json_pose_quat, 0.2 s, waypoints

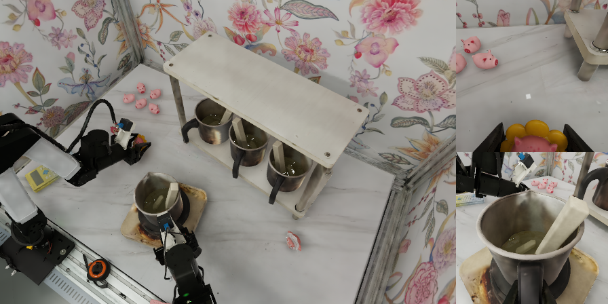R 201 -30 130, 53 80 -30, 83 -55 0, 18. L 405 256 49, 91 -10 -41, -11 -99 0, 57. Camera 51 -301 880, 47 28 -84, 51 -86 0
{"right": {"position": [0.201, -0.030, 0.130], "rotation": [0.281, -0.709, -0.381, -0.523], "gripper": 0.018}, "left": {"position": [0.405, 0.256, 0.049], "rotation": [0.029, 0.837, -0.048, 0.544], "gripper": 0.057}}

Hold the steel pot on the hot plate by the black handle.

{"right": {"rotation": [0.282, -0.708, -0.381, -0.523], "gripper": 0.000}, "left": {"position": [0.401, 0.257, 0.038], "rotation": [0.034, 0.838, -0.053, 0.541], "gripper": 0.016}}
